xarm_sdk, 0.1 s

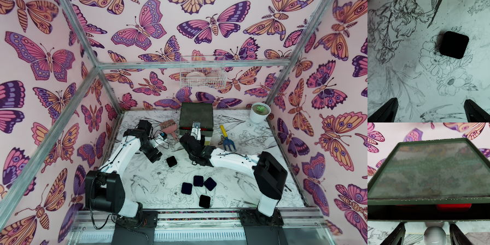R 384 7 195, 92 -5 -38, -8 -99 -7, 56. L 299 234 134, 17 -18 -97, -77 -64 -1, 81. Camera -105 61 898, 63 0 -78, -1 -100 -2
right.set_servo_cartesian([384.2, 7.5, 194.7, -170.2, -67.3, -13.5])
right.set_gripper_position(515)
left.set_servo_cartesian([298.7, 233.6, 133.7, -179.4, -14.3, -50.2])
left.set_gripper_position(742)

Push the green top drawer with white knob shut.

right.set_servo_cartesian([405.7, -0.3, 181.8, -179.1, -68.4, -5.3])
right.set_gripper_position(509)
left.set_servo_cartesian([298.7, 233.5, 133.7, -179.4, -14.3, -50.2])
left.set_gripper_position(744)
